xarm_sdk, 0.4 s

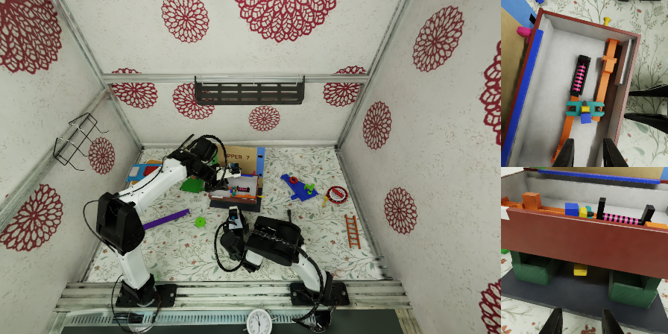R 296 -3 63, 99 6 -12, 7 -100 6, 29. L 355 35 183, 15 -51 -85, -99 -11 -10, 23. Camera -130 -64 879, 64 0 -77, -1 -100 0
right.set_servo_cartesian([296.1, -3.1, 62.7, 153.7, -82.1, 30.0])
right.set_gripper_position(264)
left.set_servo_cartesian([354.9, 35.1, 182.6, -172.9, -31.5, -87.5])
left.set_gripper_position(206)

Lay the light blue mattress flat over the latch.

right.set_gripper_position(272)
left.set_servo_cartesian([368.5, 73.9, 188.0, -173.8, -31.9, -78.6])
left.set_gripper_position(753)
